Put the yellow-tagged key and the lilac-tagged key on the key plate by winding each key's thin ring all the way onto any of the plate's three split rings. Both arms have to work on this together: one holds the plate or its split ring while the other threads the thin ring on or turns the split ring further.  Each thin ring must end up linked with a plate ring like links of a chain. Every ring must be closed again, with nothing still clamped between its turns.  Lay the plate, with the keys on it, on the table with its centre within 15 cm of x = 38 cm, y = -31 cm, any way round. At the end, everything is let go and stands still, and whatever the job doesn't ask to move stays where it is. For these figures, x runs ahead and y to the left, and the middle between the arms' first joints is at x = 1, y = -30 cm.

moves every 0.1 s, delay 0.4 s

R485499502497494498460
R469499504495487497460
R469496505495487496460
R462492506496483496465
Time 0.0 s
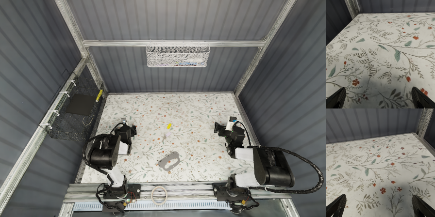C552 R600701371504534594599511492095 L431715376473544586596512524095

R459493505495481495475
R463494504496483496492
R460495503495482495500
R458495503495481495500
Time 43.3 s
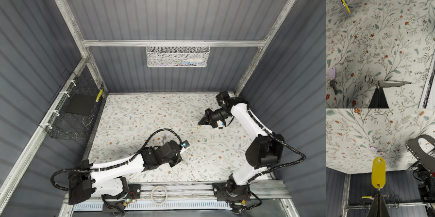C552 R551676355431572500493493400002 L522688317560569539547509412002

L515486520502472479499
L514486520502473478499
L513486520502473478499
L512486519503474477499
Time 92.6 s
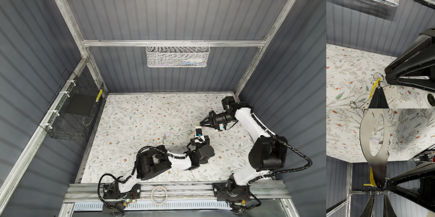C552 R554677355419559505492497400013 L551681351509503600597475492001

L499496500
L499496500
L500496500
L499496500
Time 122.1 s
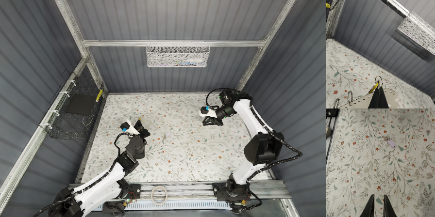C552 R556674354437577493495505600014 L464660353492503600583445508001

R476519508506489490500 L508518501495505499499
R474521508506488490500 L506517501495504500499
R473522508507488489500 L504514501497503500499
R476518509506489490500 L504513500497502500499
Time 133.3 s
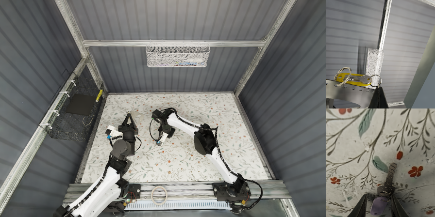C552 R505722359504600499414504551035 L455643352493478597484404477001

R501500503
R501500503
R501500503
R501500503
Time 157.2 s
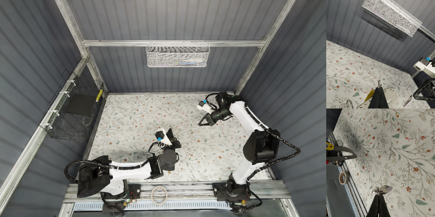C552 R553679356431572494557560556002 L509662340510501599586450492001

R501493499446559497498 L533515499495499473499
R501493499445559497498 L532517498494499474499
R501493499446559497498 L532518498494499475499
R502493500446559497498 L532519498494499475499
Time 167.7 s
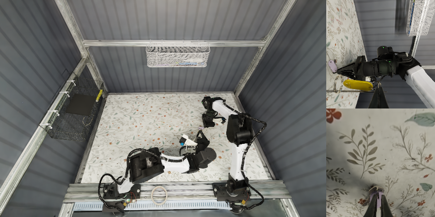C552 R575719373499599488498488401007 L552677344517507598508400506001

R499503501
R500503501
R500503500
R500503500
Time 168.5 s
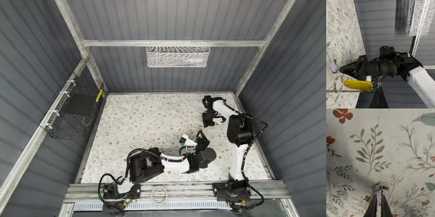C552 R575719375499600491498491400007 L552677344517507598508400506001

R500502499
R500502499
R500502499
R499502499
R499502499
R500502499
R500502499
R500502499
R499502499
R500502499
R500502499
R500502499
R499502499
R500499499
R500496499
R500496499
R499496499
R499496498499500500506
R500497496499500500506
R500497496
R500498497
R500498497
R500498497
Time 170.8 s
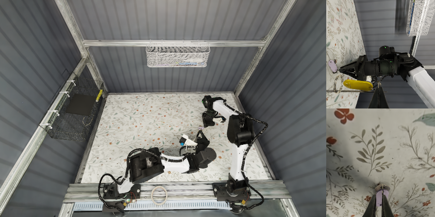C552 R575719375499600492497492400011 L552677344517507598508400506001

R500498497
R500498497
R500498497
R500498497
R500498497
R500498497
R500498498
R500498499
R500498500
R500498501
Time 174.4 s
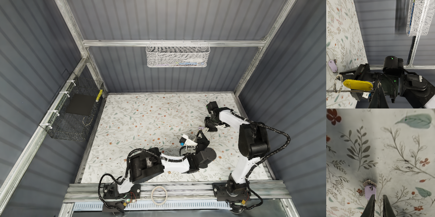C552 R576717368495598517499517401012 L552677344517507598508400506001

R497503516514497504500
R498503517509498503500
R499505512506498502500
R500509506502498501500
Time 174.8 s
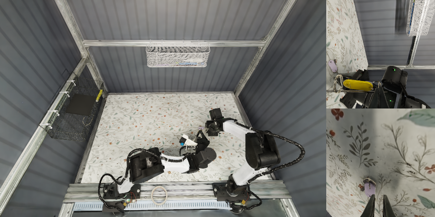C552 R575718367489592537500537407012 L552677344517507598508400506001

R501510502
R502511500
R502512500
R502511500
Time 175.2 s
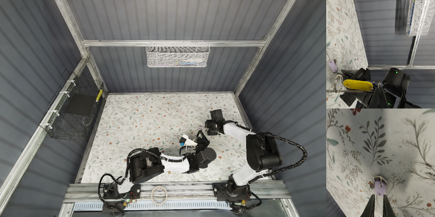C552 R574716371487588546500546411012 L552677344517507598508400506001

R501511499
R501509498
R500505499
hold
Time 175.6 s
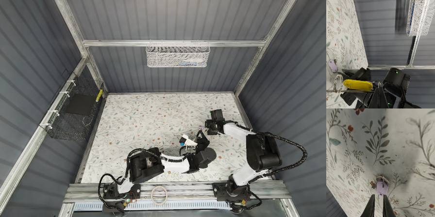C552 R574717372487587547500547412012 L552677344517507598508400506001

hold
hold
hold
hold
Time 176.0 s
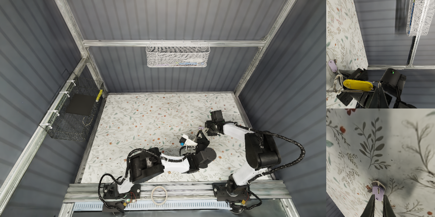C552 R575719371486588546501546411012 L552677344517507598508400506001

R501501500500501499500
R501501500500501498500
R501502501500502497500
R502502501500503496500
R502502502501503495500
R502501502501504495500
R500500502501503496500
R499499501501502497500
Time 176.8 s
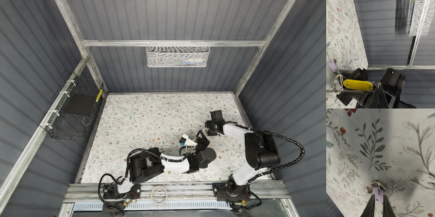C552 R575720371487588546501546411012 L552677344517507598508400506001

R500499502
R499498502
R499498501
R498498501
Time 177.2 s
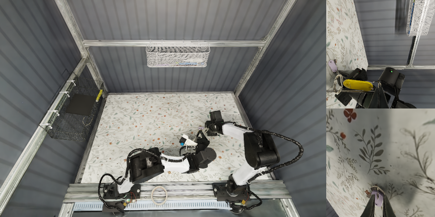C552 R576720372491589546502546411012 L552677344517507598508400506001

R499498501
R500498501
R500498502
R500498501
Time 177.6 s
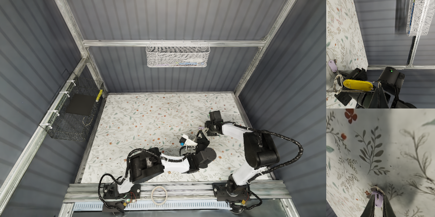C552 R576721372493589546502546411012 L552677344517507598508400506001

R499498501
R499499501
R499498501
R500498501
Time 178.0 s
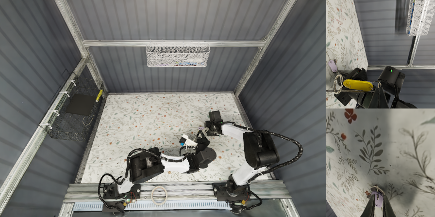C552 R576720372493588546501546411012 L552677344517507598508400506001

R500499501
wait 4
R499499501
R499499501
R498499501
R498499501
R497499501
R497499501
R498499501
hold
hold
hold
R500500501500501500487
R500500500499501500487
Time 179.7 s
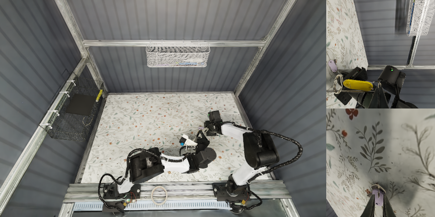C552 R575720372493588546502547412012 L552677344517507598508400506001

hold
hold
R501503497
R500503497
R500503497
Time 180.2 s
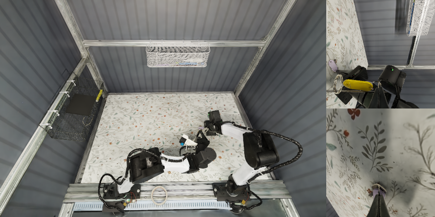C552 R575719373493588547501548412002 L552677344517507598508400506001

R500502498
hold
hold
hold
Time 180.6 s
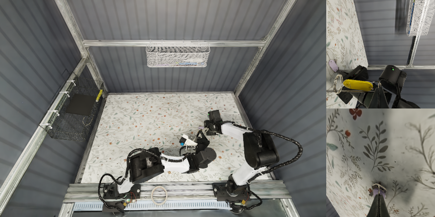C552 R575720373493588547500547412002 L552677344517507598508400506001

hold
R500495502493500500499
R501490503485500500499
R500486504479500500499
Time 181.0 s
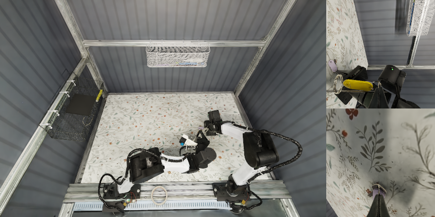C552 R575720372493589546501546411002 L552677344517507598508400506001

R502489496474501500499
R503494485469501500499
R505496479466502500499
R498489476468501504499
R490481473471501507499
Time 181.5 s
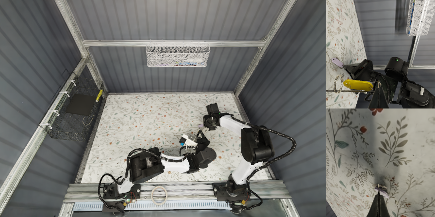C552 R573714378494592538501538408002 L552677344517507598508400506001

R481475470477501512499
R474472469483501514499
R469472469487501516499
R476481475490501513499
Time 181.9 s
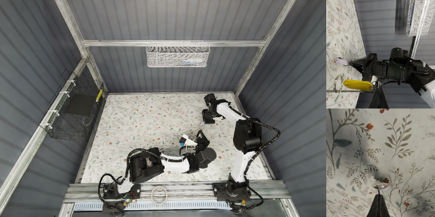C552 R572709381492599514501514401002 L552677344517507598508400506001

R475475477493501515499
R475467477494502518499
R476464479496502518499
R478456473497503522499 L500500501500499502499
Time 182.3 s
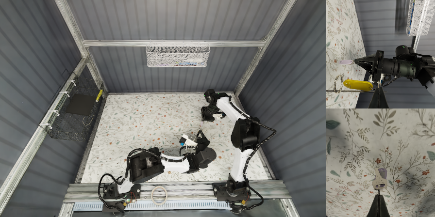C552 R566702377482598504499504400002 L552677344517507598508400506001

R480452467497504525499 L500500502500498504499
R483453462495505527499 L500500504501498505499
R485459463494504526499 L501500504501498506499
R489467469494504523499 L500502504501498506499
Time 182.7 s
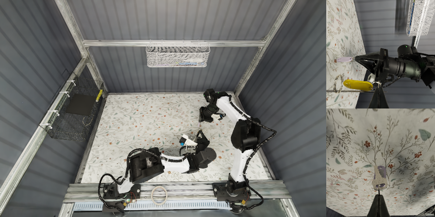C552 R560697373470595500497499400002 L552677344517507598508400506001

R490474473494504520499 L500501504501498505499
R490477476495503517499 L500500504501498504499
R492478479496503515499 L500499504501498503499
R494478483497502514499 L500499504501498503499
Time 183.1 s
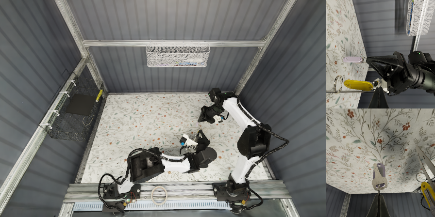C552 R555685365449586500495497400002 L552677345515507599512401505001

R495480485498502512499 L499499504
R496482485498502511499 L499499504
R496483484497502511499 L500499503
R497484486498502510499 L500499503500498501499
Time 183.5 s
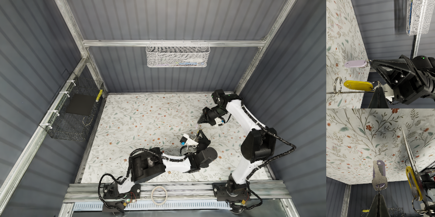C552 R553681360439580499493493400002 L552677345514507599515401505001

R498486488498502509499 L501499504501498503499
R498488490498501507499 L500500505501497505499
R498490491499501506499 L499502504501498505499
R499490492499501506499 L499501502500499503499
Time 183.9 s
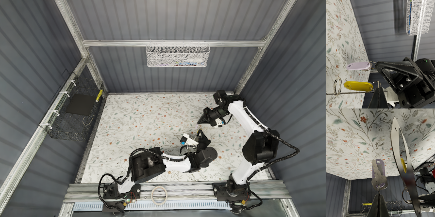C552 R552678358435576499493492401002 L552677346513507599516401504001

R499490492499501505499
R499490492499501505499
R499491493499501504499
R500494495499501503499
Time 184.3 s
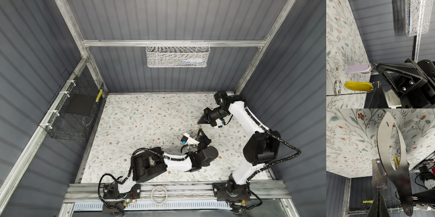C552 R551678358434575499493492401002 L553677347511506599519402504001

R500498497
hold
hold
hold
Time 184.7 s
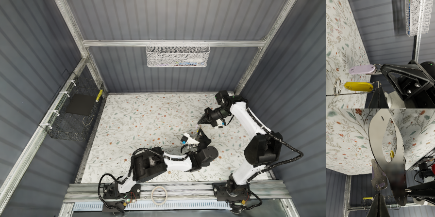C552 R551675356431572499492492401002 L553677347511506599520402504001

hold
hold
L500499502503500499499
L500499505506500499499
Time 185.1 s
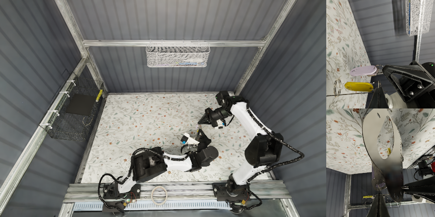C552 R551675356430572499492491401002 L552678347511506599521402504001

L500500506508501499499
L500506507508501500499
L500508506509502501499
L500506505509502501499
L500505502507503501499
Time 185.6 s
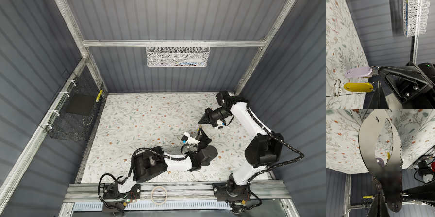C552 R551675356430572499492491401002 L553675348510502599518402500001

L500504501504503501499
L500504500503503501499
L501504501502503501499
L501505501501503501499
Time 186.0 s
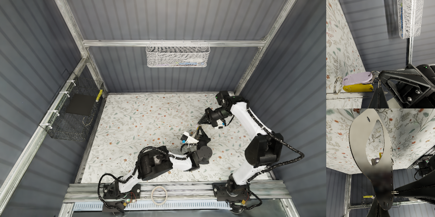C552 R551675356430571499492491401002 L552676350509495599518402494001

L501505501501503500499
L501505500
L501505500
L501504500
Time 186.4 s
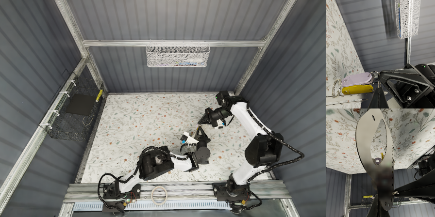C552 R551675356430571499492491401002 L552676350510493599518402491001

L501504500
L501504500
L501504500
L500503500
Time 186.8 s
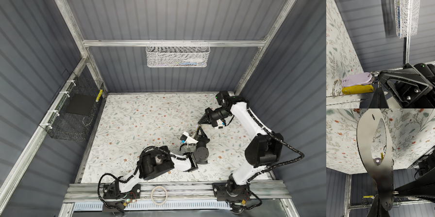C552 R551675356430572499492491401002 L552676350511492599517402490001

L500502500
hold
hold
hold
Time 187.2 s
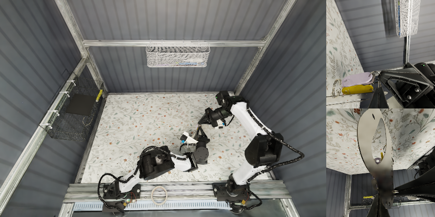C552 R551675356431572499491491401002 L552677350512492599517402490001

hold
hold
hold
hold
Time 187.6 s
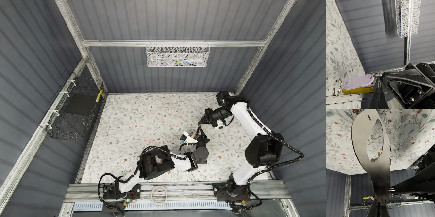C552 R551675356431572499491490401002 L552678351512492599518402490001

hold
L501499500
hold
L501499502
